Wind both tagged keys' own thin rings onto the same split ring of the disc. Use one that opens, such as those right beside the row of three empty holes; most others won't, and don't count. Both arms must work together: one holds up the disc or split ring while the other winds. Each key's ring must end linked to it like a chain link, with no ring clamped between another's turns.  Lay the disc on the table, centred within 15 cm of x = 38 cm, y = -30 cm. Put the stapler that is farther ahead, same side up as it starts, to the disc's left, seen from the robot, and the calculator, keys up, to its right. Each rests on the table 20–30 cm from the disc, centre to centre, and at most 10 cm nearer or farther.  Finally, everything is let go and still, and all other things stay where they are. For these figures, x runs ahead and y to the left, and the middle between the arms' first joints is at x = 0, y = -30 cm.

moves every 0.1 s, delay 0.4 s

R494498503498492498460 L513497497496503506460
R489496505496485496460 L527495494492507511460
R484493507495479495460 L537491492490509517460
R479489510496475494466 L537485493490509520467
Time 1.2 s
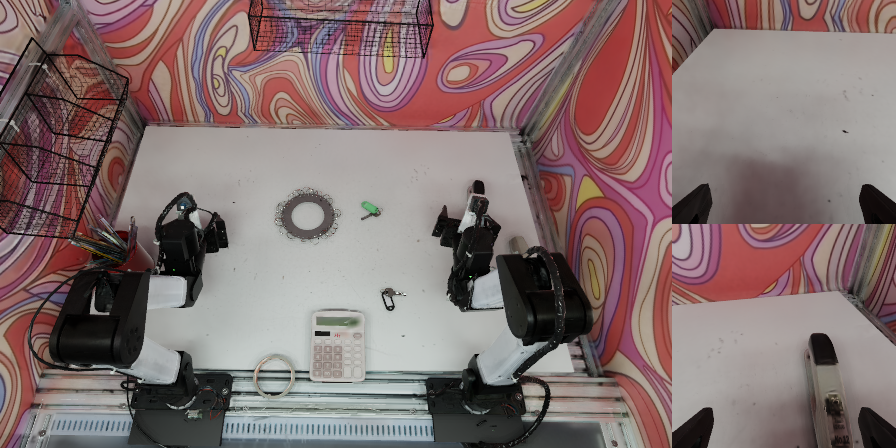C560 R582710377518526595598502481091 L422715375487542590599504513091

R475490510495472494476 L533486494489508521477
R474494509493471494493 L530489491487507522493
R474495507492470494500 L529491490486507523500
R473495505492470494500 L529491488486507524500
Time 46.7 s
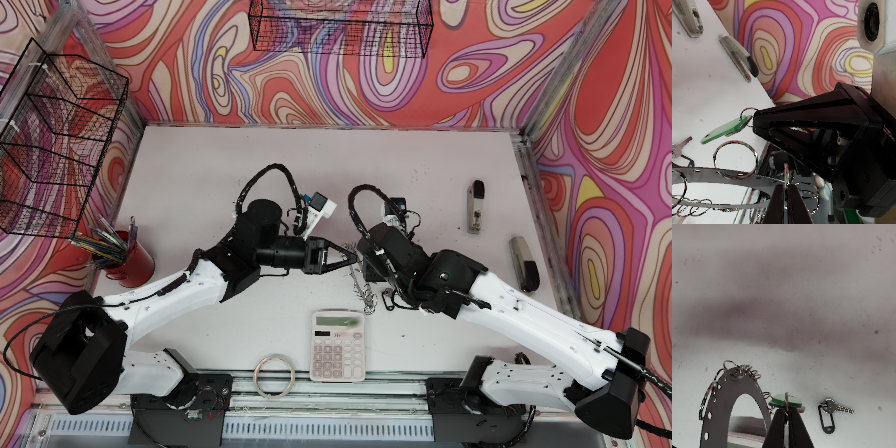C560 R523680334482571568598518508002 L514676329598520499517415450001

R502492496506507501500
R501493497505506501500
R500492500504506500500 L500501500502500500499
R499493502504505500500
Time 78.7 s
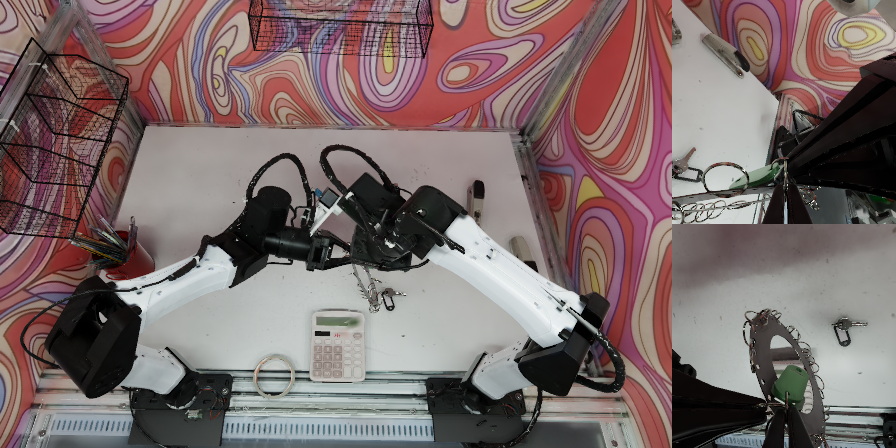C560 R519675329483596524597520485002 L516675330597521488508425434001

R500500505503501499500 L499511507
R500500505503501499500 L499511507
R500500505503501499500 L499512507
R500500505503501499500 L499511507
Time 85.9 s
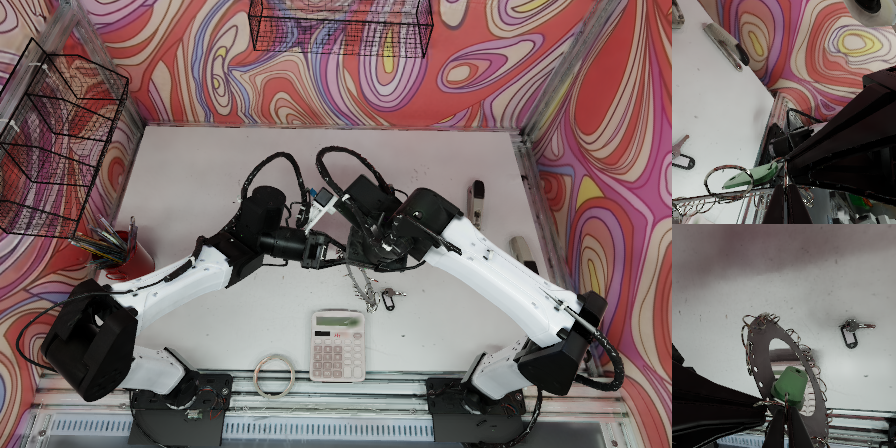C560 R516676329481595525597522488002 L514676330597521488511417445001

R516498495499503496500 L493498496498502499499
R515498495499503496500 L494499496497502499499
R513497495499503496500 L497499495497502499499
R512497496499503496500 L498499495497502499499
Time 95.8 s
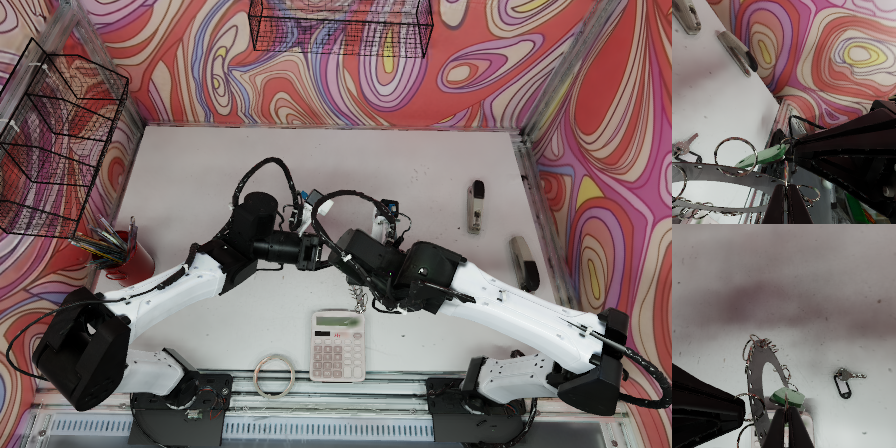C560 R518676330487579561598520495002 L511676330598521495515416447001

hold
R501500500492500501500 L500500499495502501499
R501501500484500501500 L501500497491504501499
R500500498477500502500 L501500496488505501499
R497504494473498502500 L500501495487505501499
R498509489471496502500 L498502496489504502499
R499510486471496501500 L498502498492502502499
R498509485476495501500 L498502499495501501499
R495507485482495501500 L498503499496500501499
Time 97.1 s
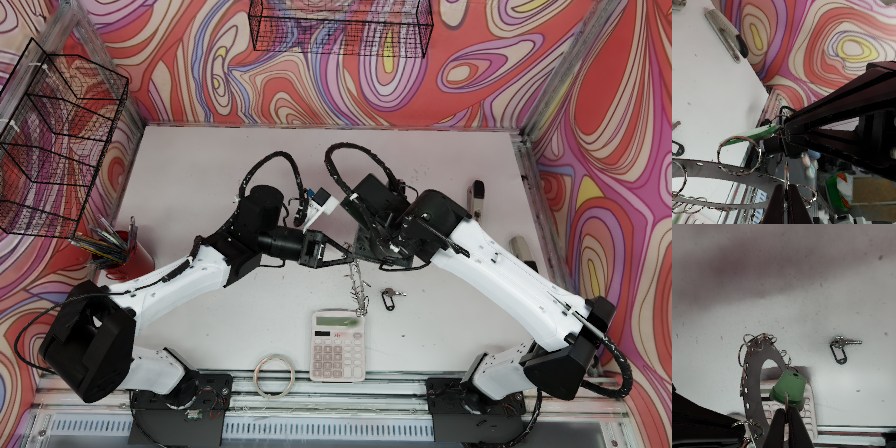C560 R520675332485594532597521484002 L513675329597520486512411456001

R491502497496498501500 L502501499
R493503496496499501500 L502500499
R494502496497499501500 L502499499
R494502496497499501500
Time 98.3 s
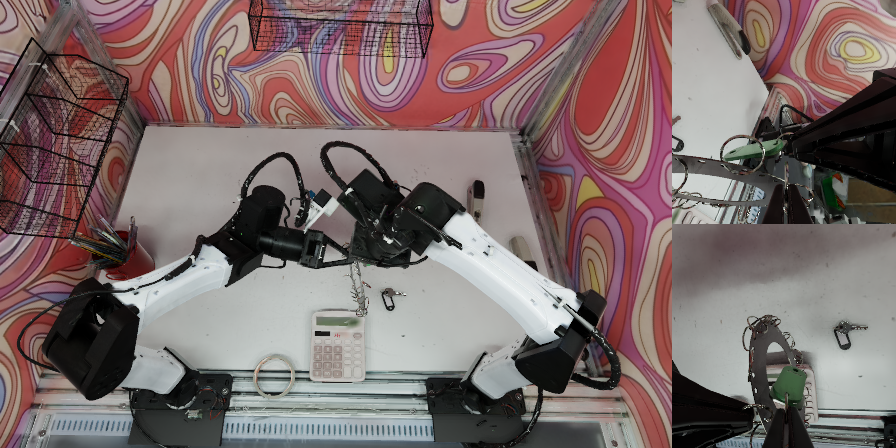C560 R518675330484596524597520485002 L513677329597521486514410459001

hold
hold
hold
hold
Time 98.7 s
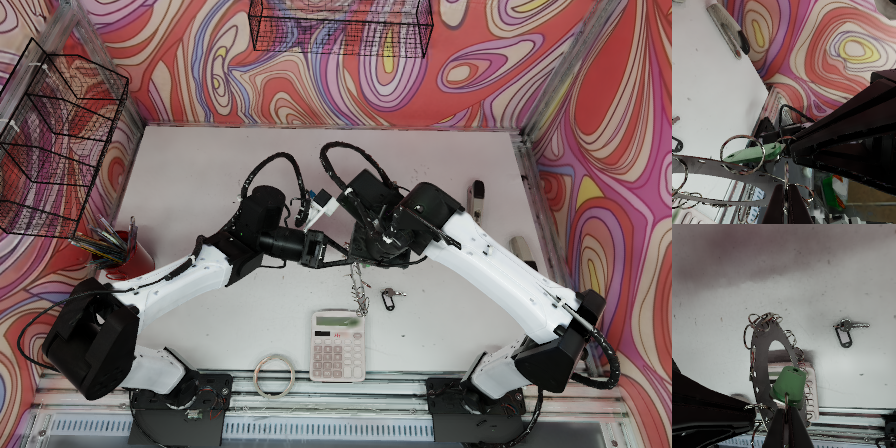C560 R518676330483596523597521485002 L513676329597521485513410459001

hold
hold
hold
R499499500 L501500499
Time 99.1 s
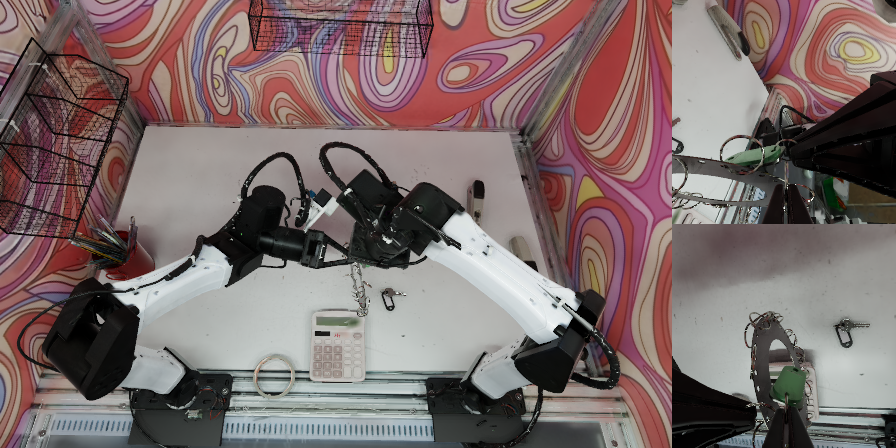C560 R518676330483596523597521485002 L513676329597521486514410458001

R498499501
R498499501 L502500499
R499500501 L502500499
R499500500 L502500499
L502500499
R498499501
R498500502
R498500502
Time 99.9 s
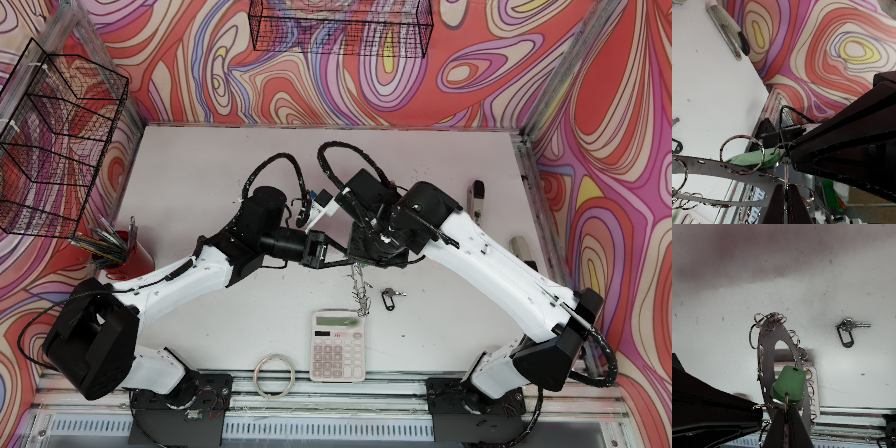C560 R517675330483596523597520485002 L514676329597521486514410458001

R498500502
R498500502
R498500502
R498499502
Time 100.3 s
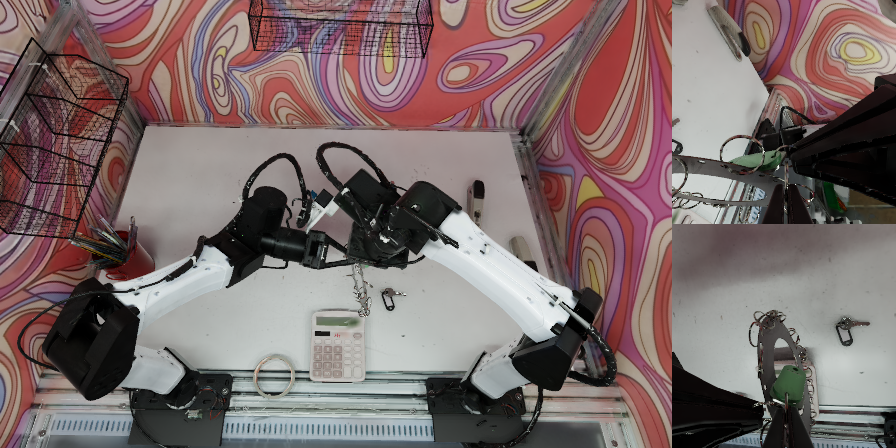C560 R517675330484596523597520485002 L514676329597521487514410458001

R498500502
R498500502
R498500502
R498500502
R498500501
R498500501 L501501499
R498500501 L503502499
R498500501 L503503500502501500499
R498500501 L502504500503501500499
R497500501 L501504501506502499499
R497500500 L500505501508502499499
R497500500 L500506502510503499499
R497499500 L499507502510503499499
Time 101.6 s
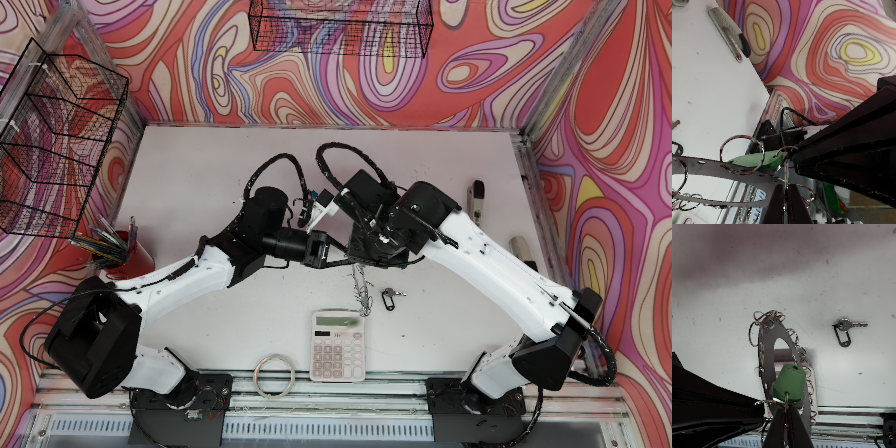C560 R518675330485596523597519485002 L514677329597521487514410458001

R497500499 L498508502511503499499
R496499500 L498508503512503500499
R496499500 L497509504512503500499
R496499500 L496509505512503500499
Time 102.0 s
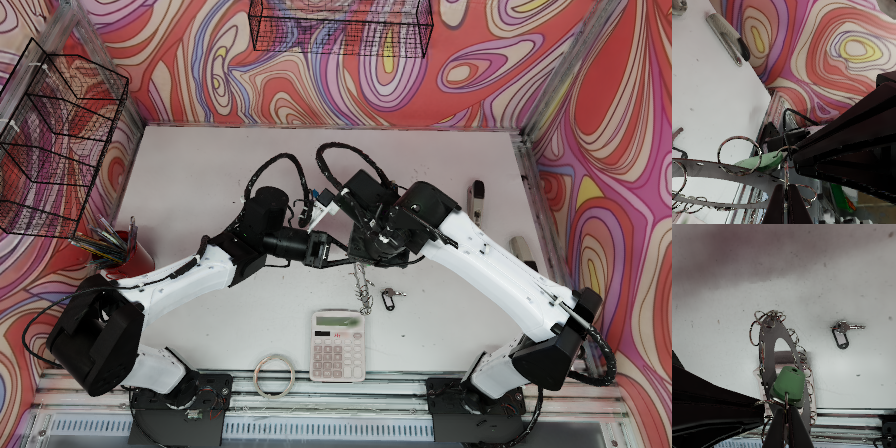C560 R518675330486596524597518485002 L515677330597520487512413452001

R496499500 L497508504509502500499
R496499500 L497508504505501501499
R496498500 L497507504
R496498500 L497507504
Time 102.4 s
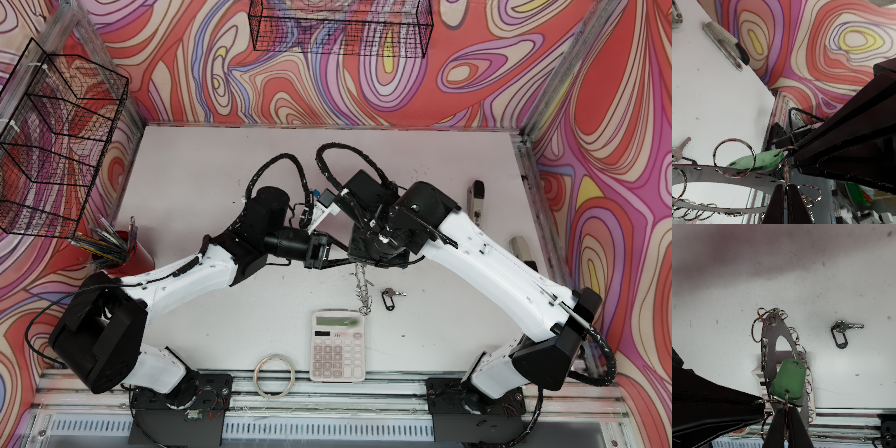C560 R518676330486596524597518484002 L515678330597520486509418443001

R497498500 L497507504
R497498500 L498507504
R497498500 L498507504
R498499500 L499507504
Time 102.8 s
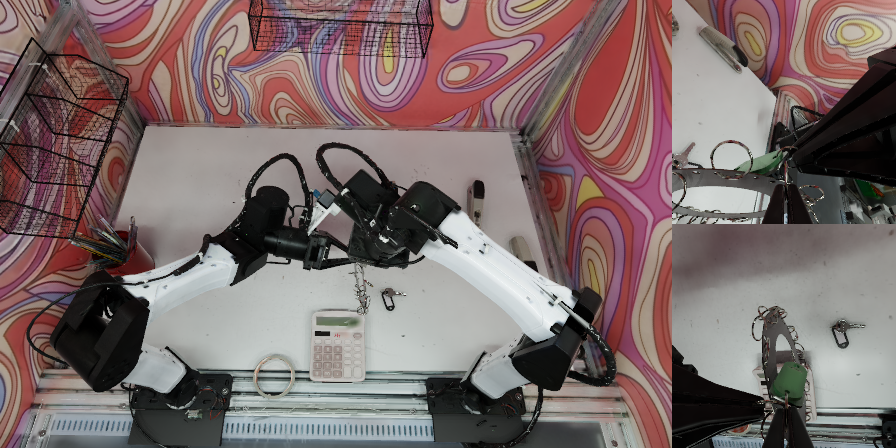C560 R518676330486596524597518484002 L515678330597519485506422438001

R498498500 L499506503499498502499
R498498500 L499506503499498502499
R498498500 L499506502498498502499
R498498500 L499505502498498502499
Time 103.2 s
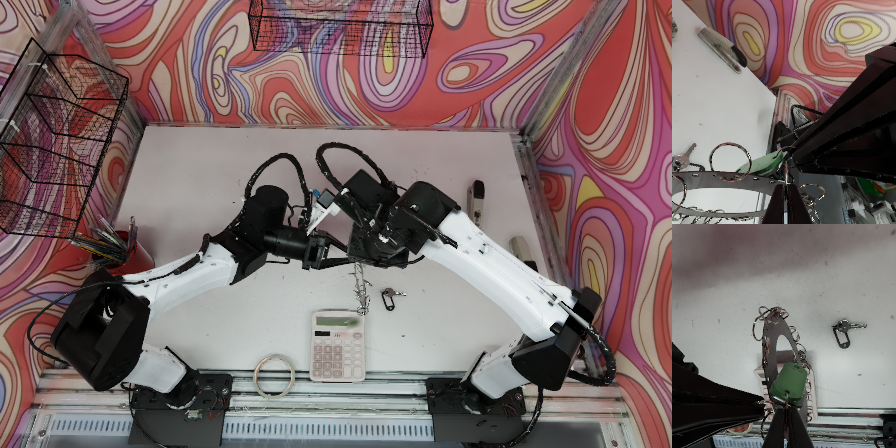C560 R518676330485596523597519484002 L515678330597519484505423437001

R499498500 L499505502498498502499
R499498500 L499505502498498502499
R499498500 L499505502498498502499
R499498500 L499505502498498502499
R499498500 L499505501
R499498500 L500505501
R499498500 L500505501
R499498500 L499504502
R499498500 L499504502
R499498500499500501500 L499506504506500501499
R499498500 L499507507514502500499
R499498500497500501500 L499506508521504499499
R498498499496500501500 L499506508524505498499
R498498497494499501500 L499505508526505498499
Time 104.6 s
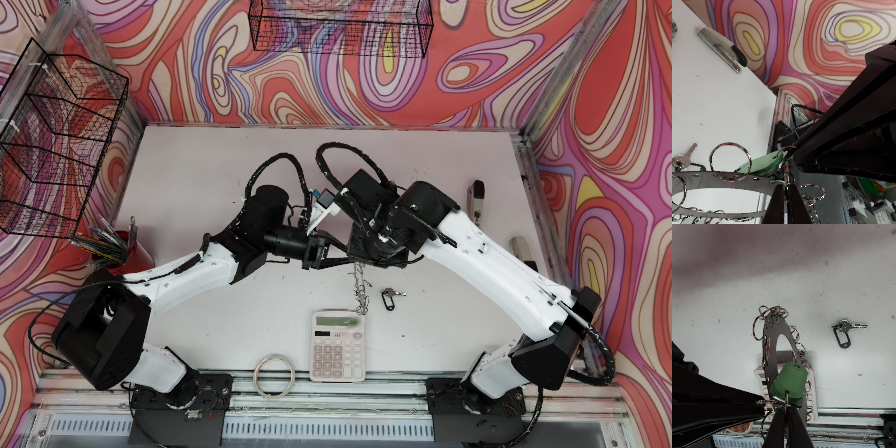C560 R518676330485596523597519484002 L515678330597519484505423436001

R499498494493499501500 L499504507527506497499
R499498492494498501500 L500504506520504498499
R499499491495498501500 L500504504513503499499
R499499490495498501500 L500504503507501500499
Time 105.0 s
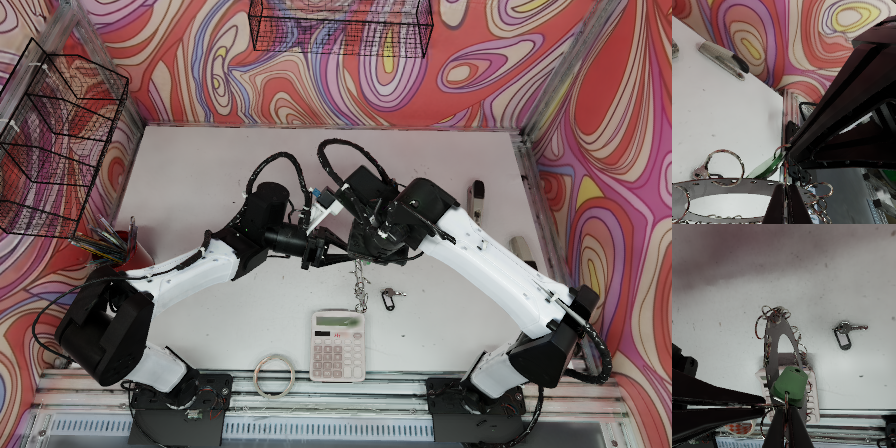C560 R518676332485596523597519483002 L515678332597519483500436423001

R499499490495498500500 L500504503504500501499
R500499490495498500500 L500503503
R500500491496498500500 L500503504
R500501492497499500500 L500504505
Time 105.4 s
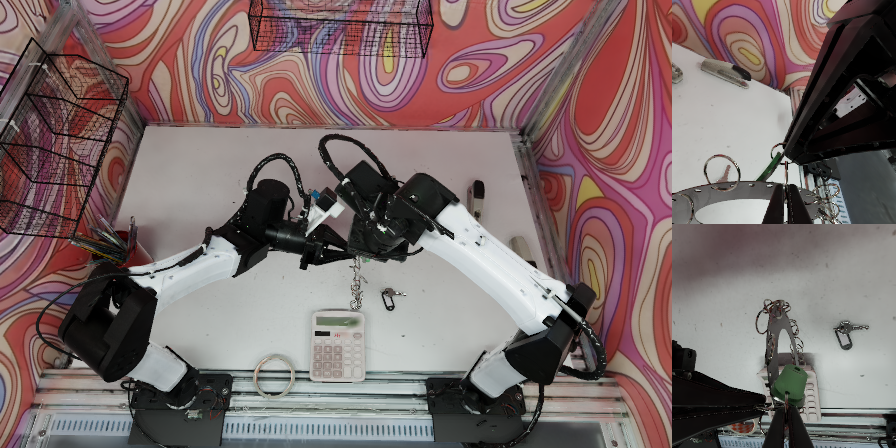C560 R518676333485596522596519482002 L514678333596519482493451413001

R500501494497499500500 L501504505501497501499
R500501495 L501504506501497501499
R500500495 L501504507501496501499
R500501496 L501504508502496501499
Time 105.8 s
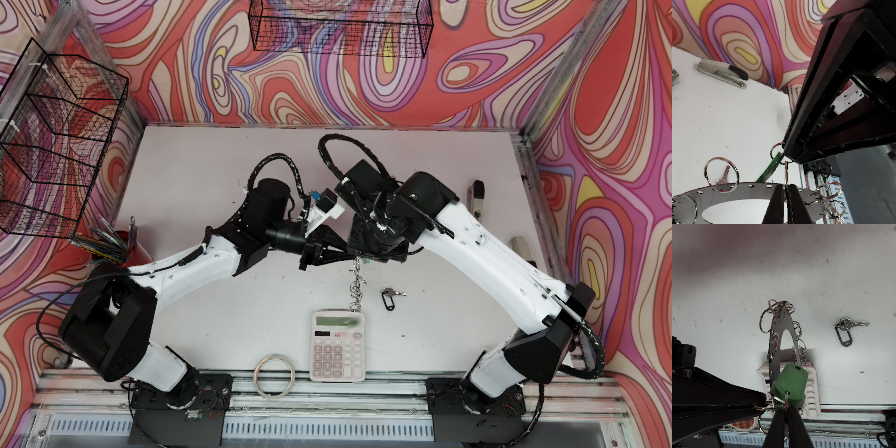C560 R518675332484597520596519482002 L514678332596519480491452413001

R500501496 L501504508502496501499
R500501496 L501504508502496501499
R500501496 L501504508502496501499
R501501496 L501504508502496501499
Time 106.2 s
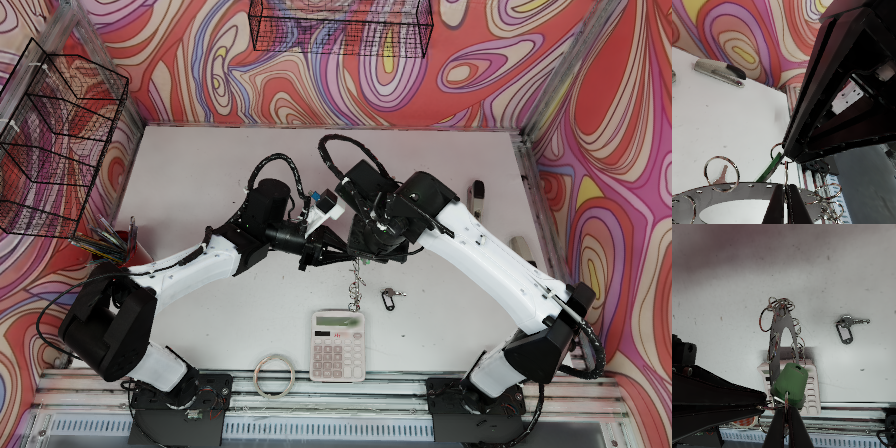C560 R518675331484597519596520482002 L514678332596519479490452413001

R500501497 L501504508502496501499
R500501496 L501504508502496501499
R500501496 L501504508502496501499
R501501497 L501504508502495501499
R501501497 L501504508502496501499
R500501497 L501506509497494502499
R500501497500499500500 L502506509492493503499
R501501497 L502507510489493503499
R501501497 L502509511488492503499
R500501497 L502509512489492503499
R500501497 L501510513490492504499
R500501497 L501510513493492504499
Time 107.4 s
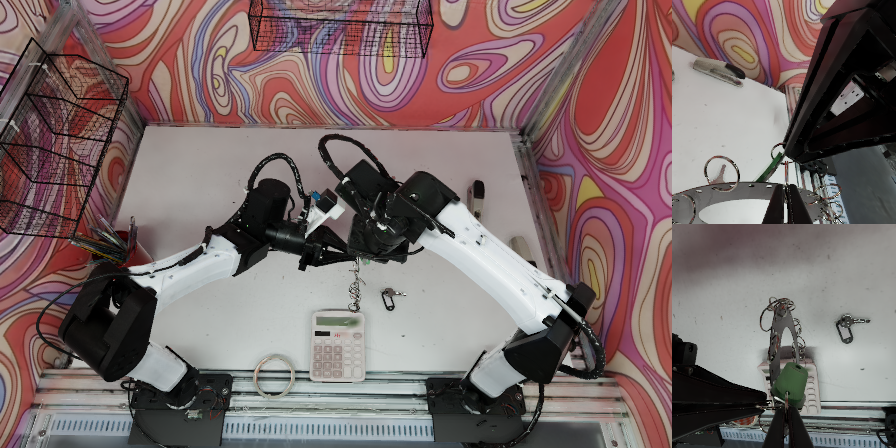C560 R518675331484597519596520482002 L514678331596519479491449414001

R500501497 L501510513495492503499
R500501497 L501510513496493503499
R500501497 L501510513497493503499
R499501497 L501510513498493503499
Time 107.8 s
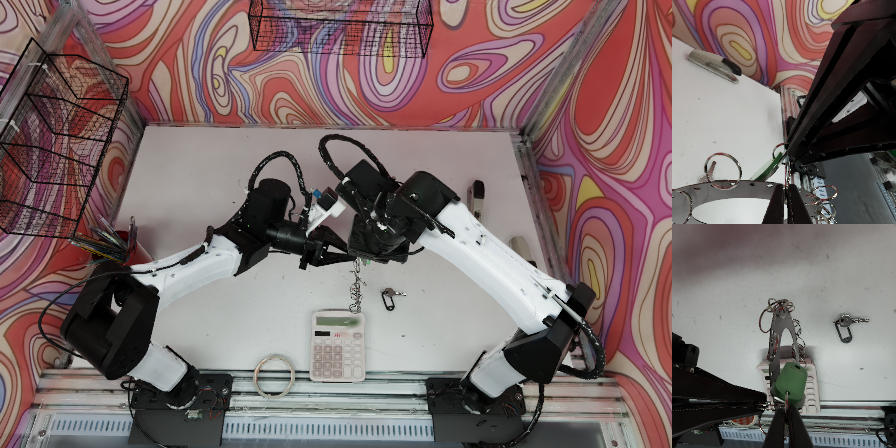C560 R518675331484597518596519482002 L514678331596518477492442419001

R499501497 L500510513498492504499
R499501498 L500510513498492504499
R499501498 L500510513498492504499
R499501497 L500510513498492504499
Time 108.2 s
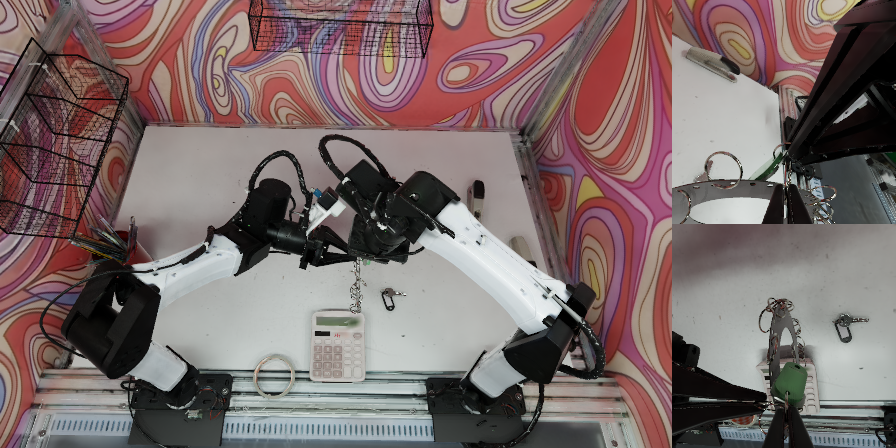C560 R518675331484597518596519482002 L515678331596517477492440420001

R499501497 L500510513498492503499
R499501497 L500510513498492503499
R499501497 L500510513498492503499
R499501497 L500510513499492503499
R499501497 L500509511499491505499
R499501497 L500508510499489506499
R499501497 L500507508499488507499
R499501497 L500506508499486508499
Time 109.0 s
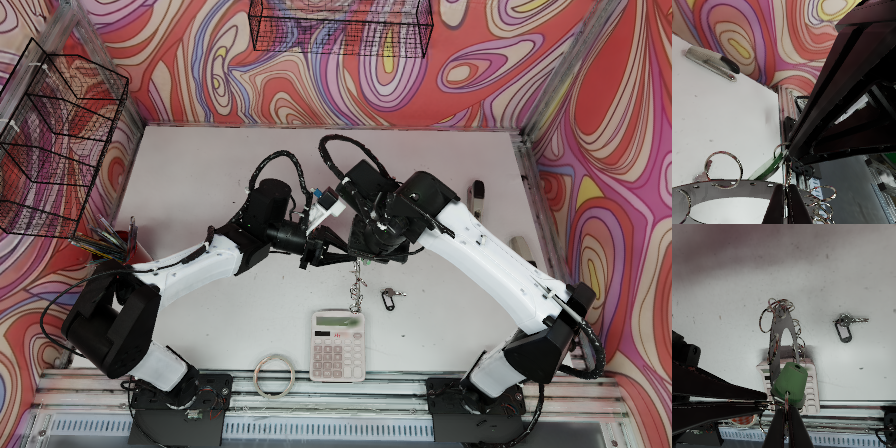C560 R518675331484597518596519482002 L515678331596517477492440421001

R500501497 L500506507499486508499
R500501497 L500505506499486507499
R500501497 L500505505500487507499
R500501497 L500504504500487507499
R499501497 L500504504501486508499
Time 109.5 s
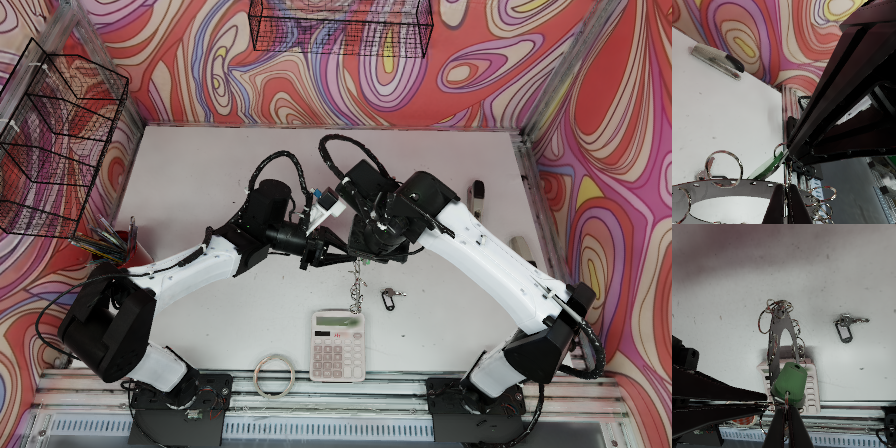C560 R518675331484597518596519482002 L514678331596521481497439421001

R499501497 L500504504501486508499
R499501498 L500504504502485509499
R499501498 L500503505503485509499
R499501498 L500504508503488506499
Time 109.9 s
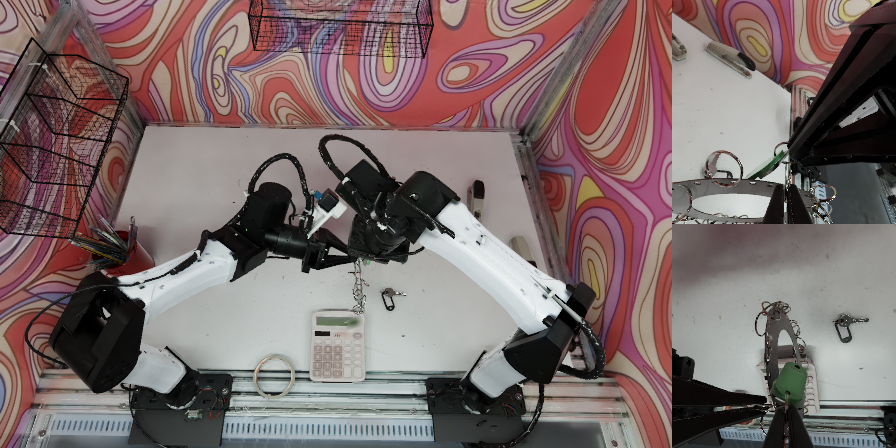C560 R518675331484597518597519482002 L515678331596525487505439421001

R498501498 L499505511504491504499
R498501499 L499506513504494502499
R498501499 L499507515505494502499
R498501498 L499507515504494502499
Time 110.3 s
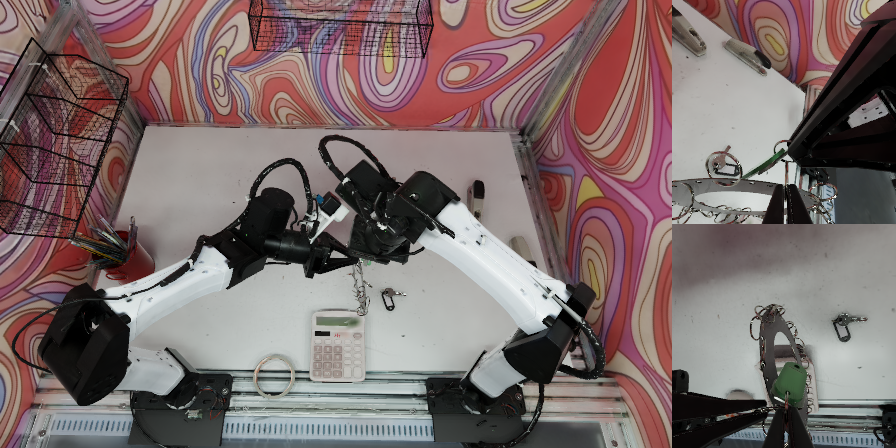C560 R518675331485597518597519482002 L515678330595532496516441421001

R498501498 L500506514504494502499
R498501499 L500506513503494502499
R498501498 L500506513503494502499
R498501498 L500506513503494502499
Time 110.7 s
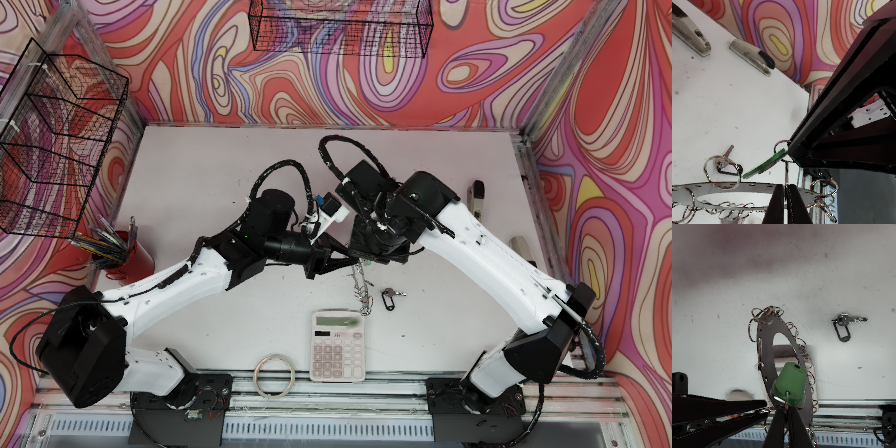C560 R518675331484597518597519482002 L515678330594533497518443420001

R498501498 L500506513503494502499
R498501498 L500506513503494502499
R498501499 L500506513503494502499
R498501499 L500506513503494502499
R498501498 L500506513503494502499
R498501498 L500506513503494502499
R498501498 L500506513503494502499
R498501499 L500506513503494502499
R498501499 L500505514501498498499
R498501498 L501505515500502495499
R498501498 L501504516498506492499
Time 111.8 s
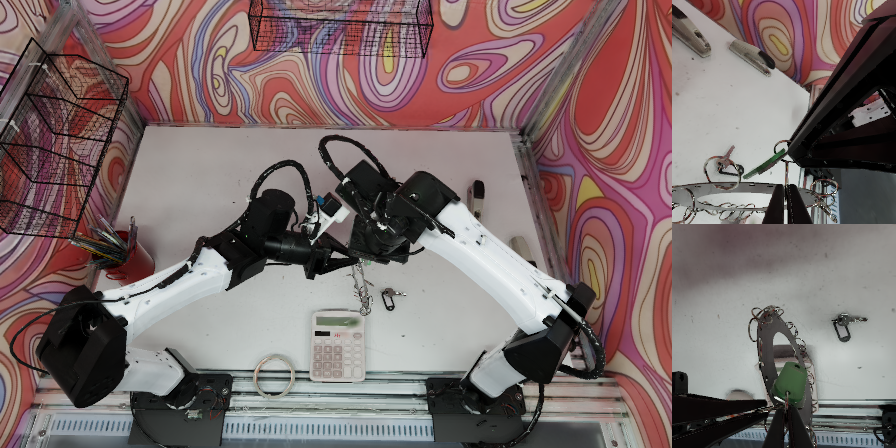C560 R518675331484597518597519482002 L515678330594533497517443420001

R498501498 L501503516498508491499
R497501497 L500503514499504494499
R497501497 L500503513500500497499
R497501497 L499503513501496499499
R496501497 L499502513501495500499
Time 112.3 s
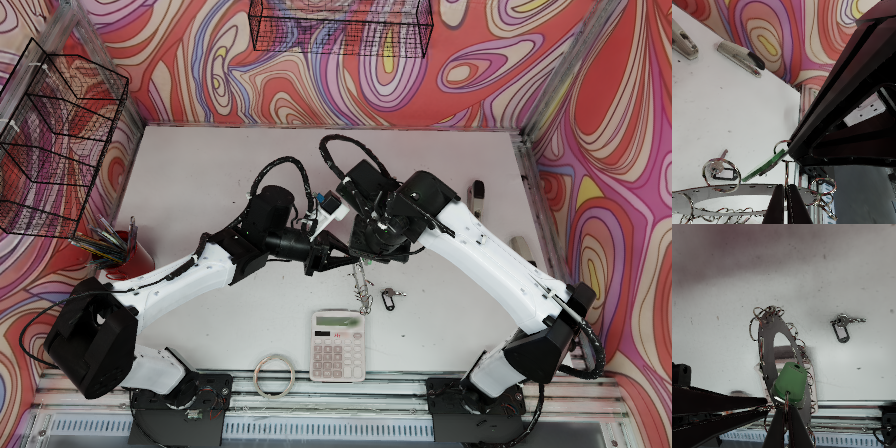C560 R519675331485597518597518482002 L515678331596527489508441420001

R496501497 L499503513501495500499
R497501496 L500503513502494500499
R497501496 L500503512502494500499
R497501496 L500503513502494501499
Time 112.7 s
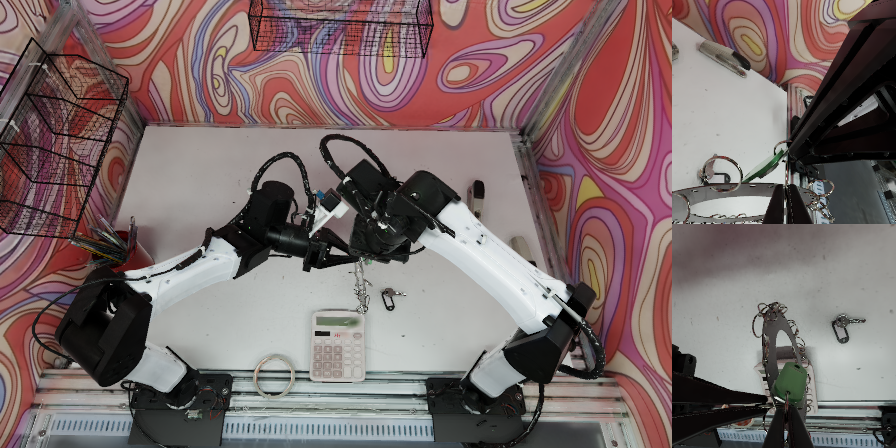C560 R519675331485597518597518482002 L515679331596523482500439421001

R497501496 L500503512502494501499
R497501496 L500502513502494501499
R497501496 L500503513502494501499
R497501496 L500503513502494501499
R497501496 L500503512502494501499
R497501496 L500504514502494501499
R497501496 L500505515502494501499
R497501496 L500505517502494501499
R497501496 L500507518502494501499
R497501496 L500506518502494501499
R497501496 L500506518502493501499
R497501496 L500506517502492502499
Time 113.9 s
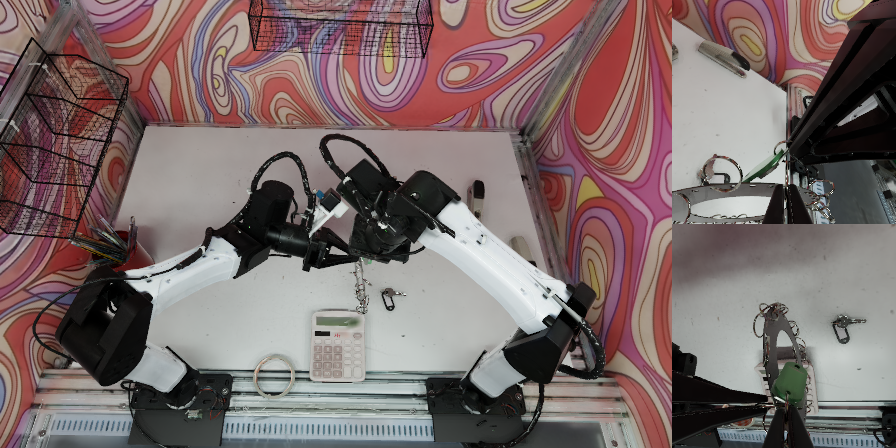C560 R519675331485597518597519482002 L515679331596522482499439421001

R497501496 L500506517502492502499
R497501496 L500506518502492502499
R497501496 L500506518502492502499
R497501496 L500506517502492502499
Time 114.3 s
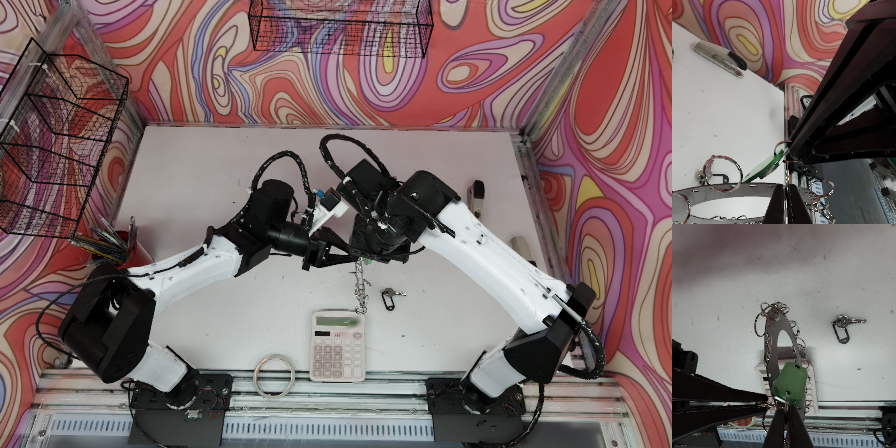C560 R519675331485597518597519482002 L515679331596521480497438421001

R497501496 L500506517502492502499
R497501496 L500506517502492502499
R497501496 L500506517502492502499
R497501496 L500506517502492502499
R497501496 L500506517502492502499
R497501496 L500506517502492502499
R497501496 L499507519502492502499
R497501496 L499507520502492502499
R497501496 L499508521502492502499
R497501496 L499508522502492502499
R497501496 L499508521502491502499
R497501496 L499508521502491503499
R497501496 L499508521502490503499
R497501496 L499508521502490503499
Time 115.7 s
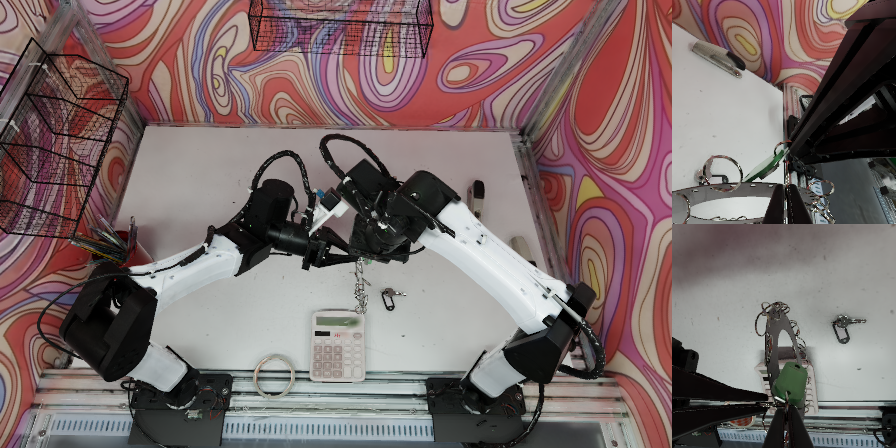C560 R519675331485597518597519482002 L515679331596521479496438421001

R497501496 L499508521502490503499
R497501496 L499508521502490503499
R497501496 L499508521502490503499
R497501496 L499508521502490503499
R497501496 L499508521502490503499
R497501496 L499508521502490503499
R497501496 L499508521502490503499
R497501496 L499508521502490503499
R497501496 L499508521502490503499
R500500500500500500500 L500500500500500500499
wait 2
L500500502
L500500503
L500500504
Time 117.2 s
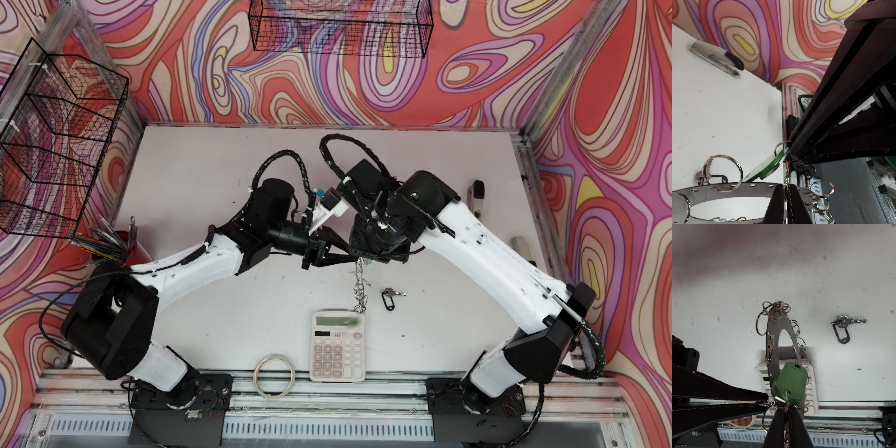C560 R518675331485597518597519482002 L515679331595520478495438422001

L500500504
L500500503
L500500503
L500500503
L500500504
L500500504
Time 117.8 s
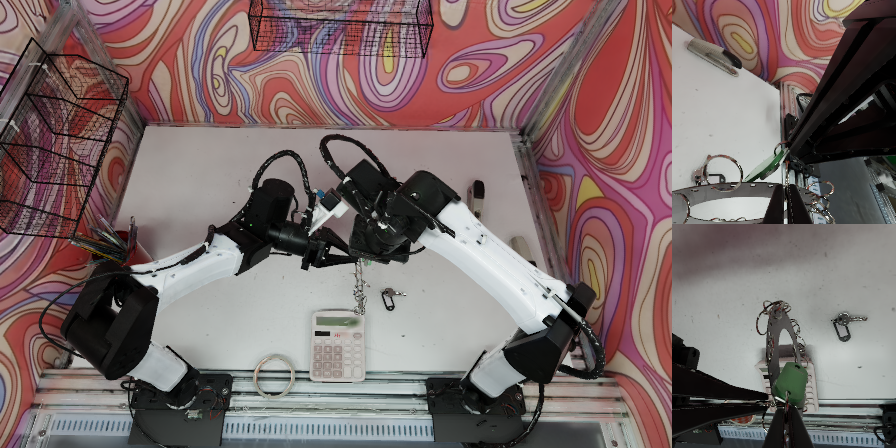C560 R518675331484597517597519482002 L515679331595520477495438422001

L500500503
L500500503
L500500503
L500499504500500499499
L500497504
L501496505500502498499
L502495506499503497499
L501496505499503497499
L501496503
L501496503
R500501498 L501496502
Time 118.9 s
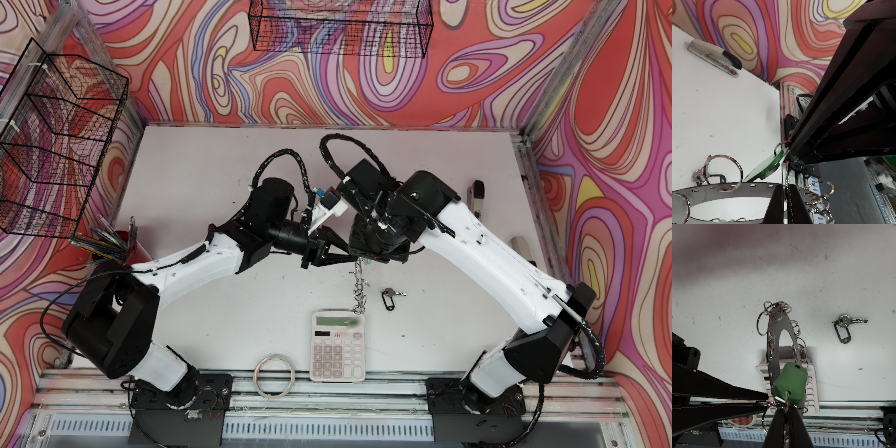C560 R518675332484597519597519482002 L515679331595520476494437422001

R500501498 L501496502
R500501498 L501496502
R500501498 L501496503
R500501498 L501496502
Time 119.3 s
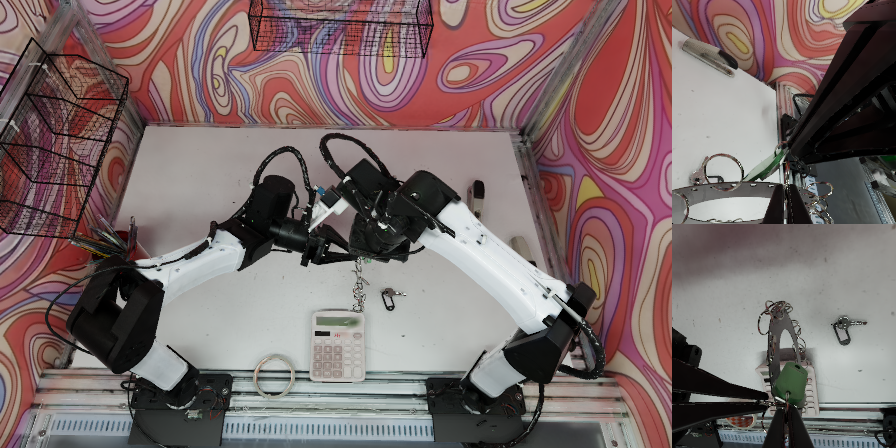C560 R518675332485597519597519482002 L515679332595518474492437423001

R500501498 L501496502
L501496502
L501496502
L501496502
L501496502
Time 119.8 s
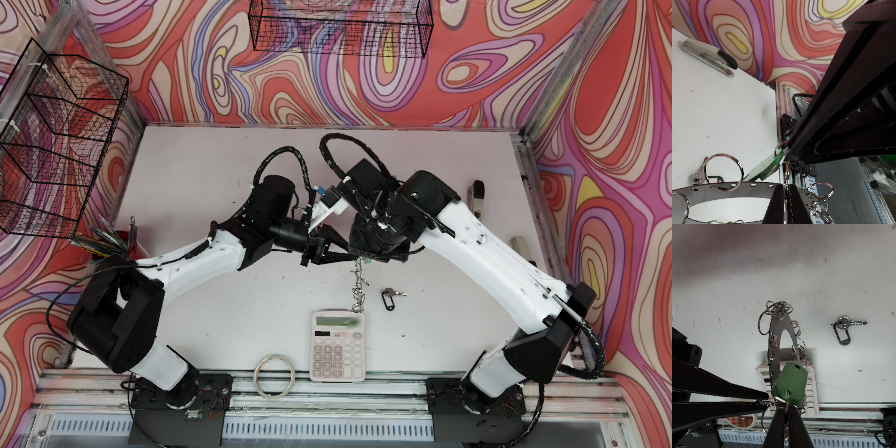C560 R518675332485597519597519482002 L515679332595518474491436423001

L500495500
L500494498
R501501498 L498493497499498499499
R502501498 L496492496496497500499
R504501498 L493491496491495501499
R506502498 L491491497487493502499
R507502498 L492490497483491503499
R509502498 L493491497480489504499
R511503497501500497500 L495492497478489505499
R512505496501500496500 L497493497477488505499
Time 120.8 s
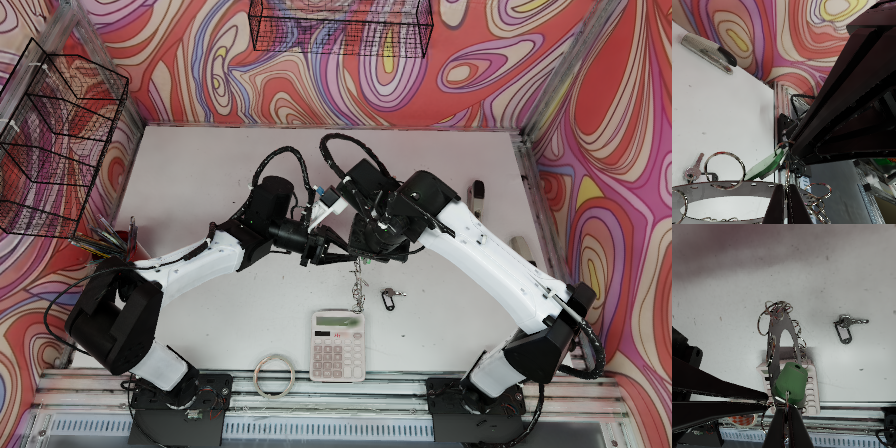C560 R518675332483597518596520482002 L514678331595518475495430429001

R513506496501500496500 L499494496480490504499
R513507495500500495500 L500496496483491504499
R512507496500500494500 L502498497490493503499
R510506496500500494500 L503498498495495502499
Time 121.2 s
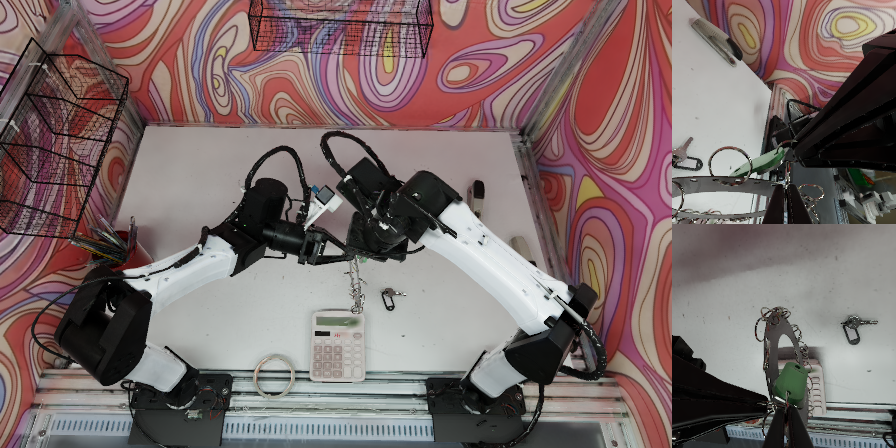C560 R516674332480596519596523483002 L513677331596519480504419442001

R510506496500500494500 L503498498498496501499
R509505496500500495500 L502498498500497500499
R508505497499500495500 L501498499
R508505497499500496500 L500498499
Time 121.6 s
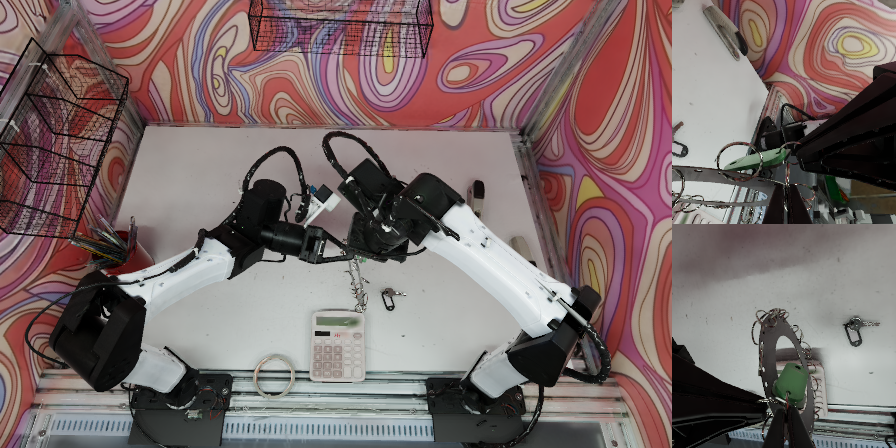C560 R517674332480596520596524483002 L513677331596521483512411457001

R508505497500500496500 L500498499502497500499
R508505497499500496500 L500498499502498500499
R508505497499500496500 L500498499
R507504498499500496500 L500497499
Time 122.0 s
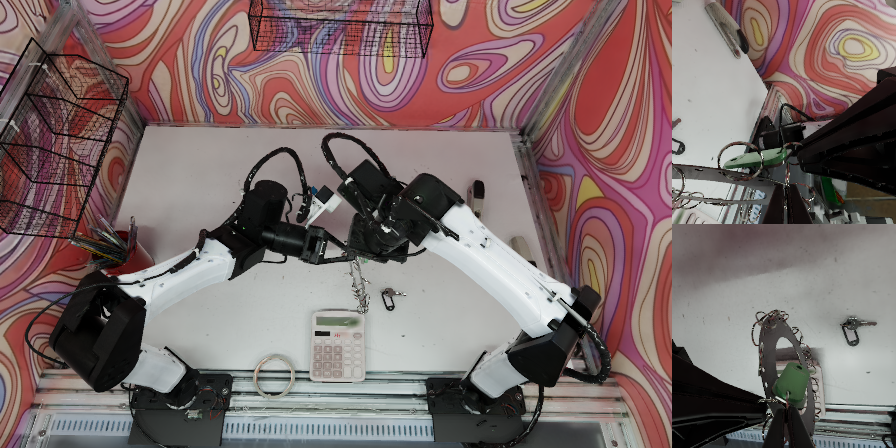C560 R517674332480596520596523483002 L513677331596521483512410458001

R507504498499500496500 L500497499
R507503498500501497500 L500497500
R507503498499501497500 L500497500
R506503499499501497500 L500496500
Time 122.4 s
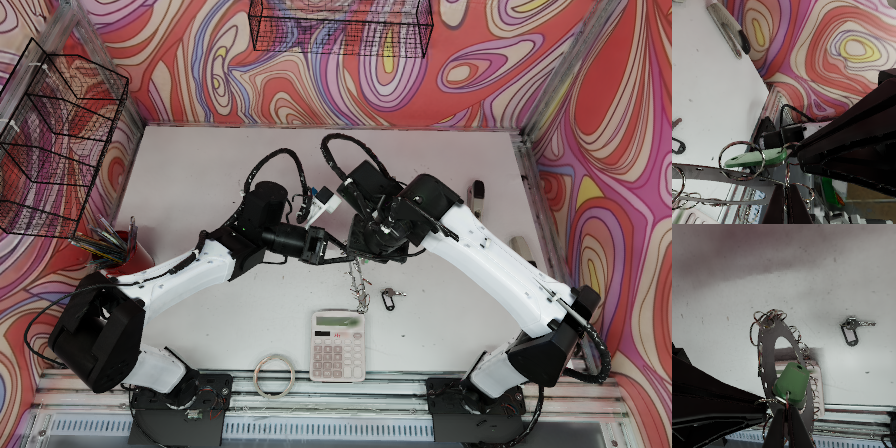C560 R517675331481596520596522484002 L514677330596522484513410459001

R505501499 L500495500
R505501499 L499495500
R505501499 L500495500
R505501499 L500495500
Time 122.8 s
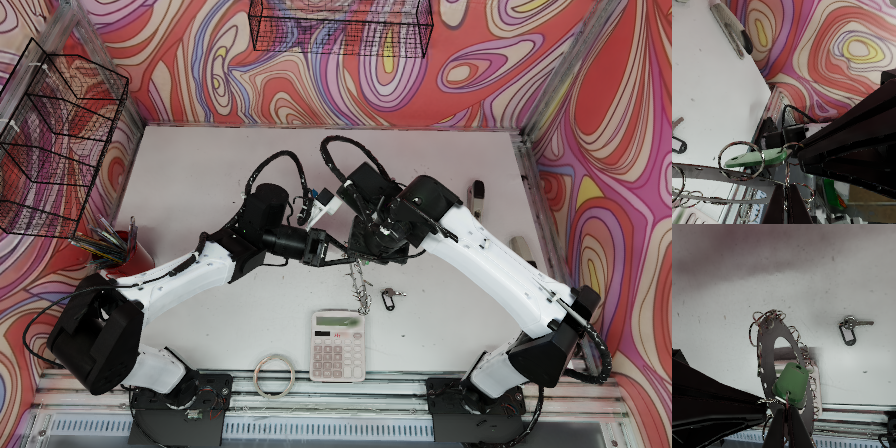C560 R517675331482596520596522484002 L514678330596522485515410459001

R505501499 L500495500
R504501500 L500496500
R503501500 L500496500
R503501501 L500496500
R503501500 L500496500
R503500503 L499498498
R504500505 L499499497
R504500505 L499499497
R504500505 L499499497
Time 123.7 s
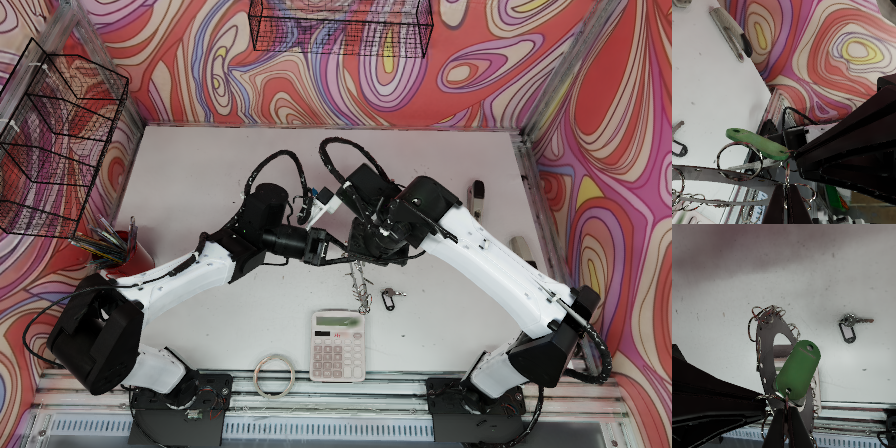C560 R517675330482596519597521485002 L514677331597522486514411457001

R504500504 L499499497
R503500503 L499499498
R502500502 L499499498
R502500502 L499499498
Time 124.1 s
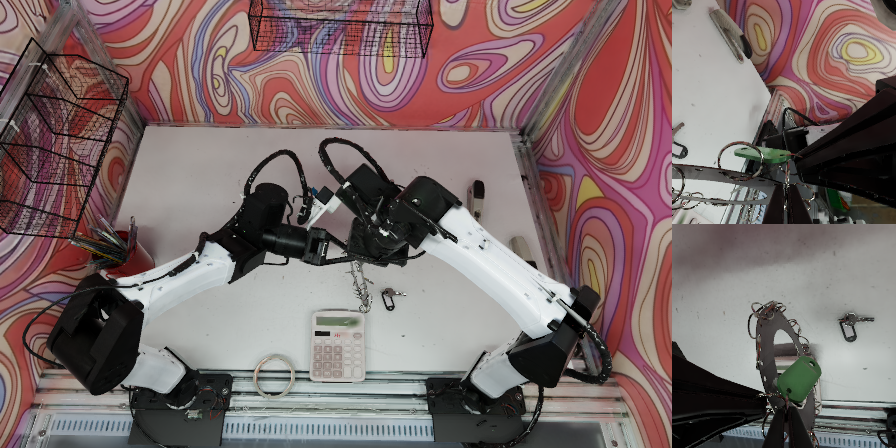C560 R517675330482597519596521485002 L514677331597522486514411457001

R502500502 L499499498
R502500502
R499500504 L501499497
R498500504 L502498497
